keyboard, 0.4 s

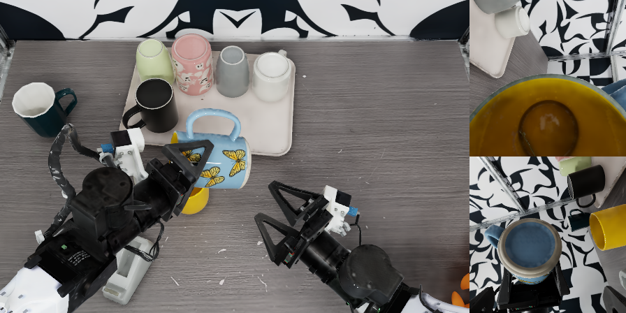R 58 663 246, -70 2 72, -16 97 -19, 93. L -54 624 302, 64 27 72, 30 -95 9, 86. Camera 860, 0 89 45, 100 0 0

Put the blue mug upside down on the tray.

R> a11 r2 s2 i1 j1 L> x18
